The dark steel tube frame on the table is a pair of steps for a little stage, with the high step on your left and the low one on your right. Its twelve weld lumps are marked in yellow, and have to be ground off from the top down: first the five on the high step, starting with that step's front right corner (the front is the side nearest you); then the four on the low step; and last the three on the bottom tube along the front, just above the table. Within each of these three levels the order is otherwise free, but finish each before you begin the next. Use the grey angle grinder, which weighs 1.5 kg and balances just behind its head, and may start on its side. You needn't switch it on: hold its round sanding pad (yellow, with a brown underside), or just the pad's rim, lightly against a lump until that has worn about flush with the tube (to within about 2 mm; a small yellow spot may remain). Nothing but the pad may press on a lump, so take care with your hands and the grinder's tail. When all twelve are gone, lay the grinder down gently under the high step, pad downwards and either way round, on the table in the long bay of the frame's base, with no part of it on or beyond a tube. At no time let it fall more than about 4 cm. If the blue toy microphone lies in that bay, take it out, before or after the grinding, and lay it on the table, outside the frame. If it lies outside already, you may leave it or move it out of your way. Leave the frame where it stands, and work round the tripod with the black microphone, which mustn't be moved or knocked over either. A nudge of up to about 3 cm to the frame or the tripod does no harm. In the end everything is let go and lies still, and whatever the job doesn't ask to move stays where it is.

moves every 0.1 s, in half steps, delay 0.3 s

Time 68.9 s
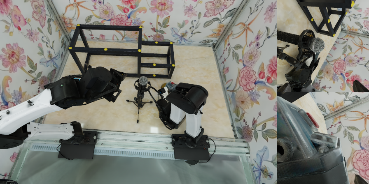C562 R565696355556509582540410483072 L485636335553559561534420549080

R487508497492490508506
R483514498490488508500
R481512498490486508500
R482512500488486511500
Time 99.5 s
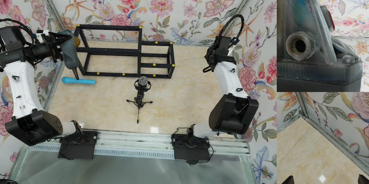C562 R613654385556560557568506427081 L428615372573523565519403512058

L494580518473500481490
L492584520462496478490
L495586515455494475490
L497590507452494476490
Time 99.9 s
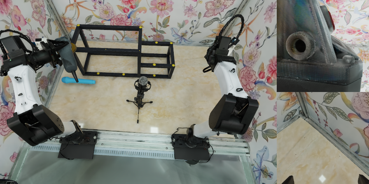C562 R613654385556560557568506427081 L422626375569524568517403517058

L501580496454496476490
L503576487452496476490
L504574483452496476490
L505572476451496474490
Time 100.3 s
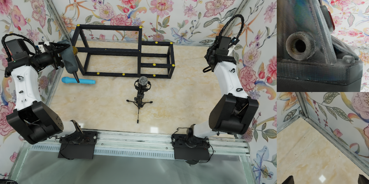C562 R613654385556560557568506427081 L421631376569524568514403520058

L508572472449496473490
L509572467446494471490
L510570463446494469490
L511570459444494468490
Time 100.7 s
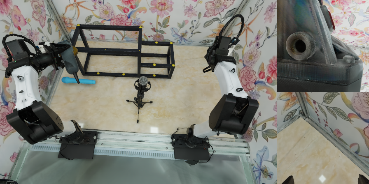C562 R613654385556560557568506427081 L421632376570525567515403519058

L513566456444494468490
L513564458446496467490
L514536464461500472490
L516506472476506477490
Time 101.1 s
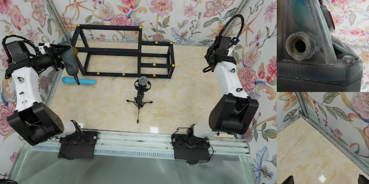C562 R613654385556560557568506427081 L421632375569525568516403519058

L519476473485508481490
L519446475492510483490
L516428488493508485490
L512416506493506489490
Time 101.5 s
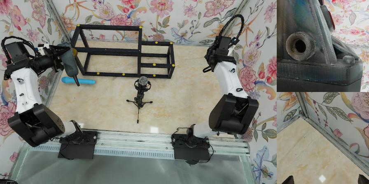C562 R613654385556560557568506427081 L421632373569525568517403519058

L505418542496506493490
L498434574490506492490
L499464595488506492490
L494486600487502495490
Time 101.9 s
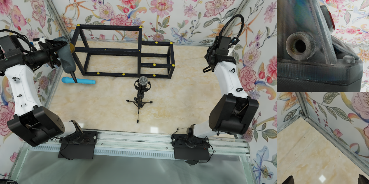C562 R613654385556560557568506427081 L421621373569524569519403515058

L490498592489498496490
L490500592491496498490
L493496596496498501490
L496492591
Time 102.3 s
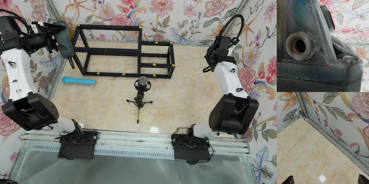C562 R613654385556560557568506427081 L422613386572523565519403513058

L498498593502498502490
L498506591
L498508584500498500490
L497508579
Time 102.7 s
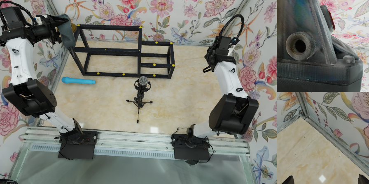C562 R613654385556560557568506427081 L421615400573524564519403515058

L496504566500498500490
L495500552
L499494543
L500490535502498502490
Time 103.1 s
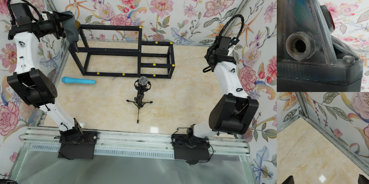C562 R613654385556560557568506427081 L421619412574524563518403516058

L502484526
L503484522
L502488518
L502492520502498500490
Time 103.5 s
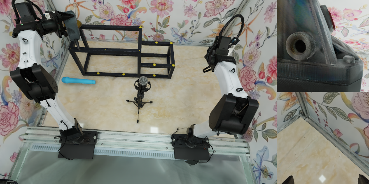C562 R613654385556560557568506427081 L421622417575524562517403517058

L501494524
L500496527
L501492522
L502484516
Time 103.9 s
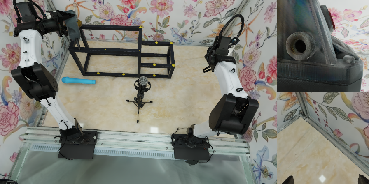C562 R613654385556560557568506427081 L421622419575524562516403517058

L503476512
L504472509505498503490
L504472507505498503490
L502476508
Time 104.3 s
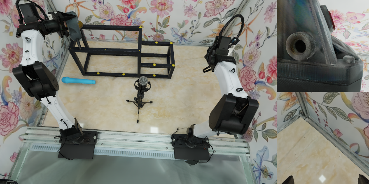C562 R613654385556560557568506427081 L421625421575524561515403519058

L503486505
L501498504
L498508502494498499490
L495514503494496499490
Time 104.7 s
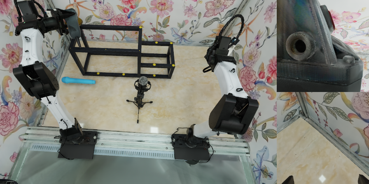C562 R613654385556560557568506427081 L421621421575522562517403515058

L495512503
L496506501
hold
hold
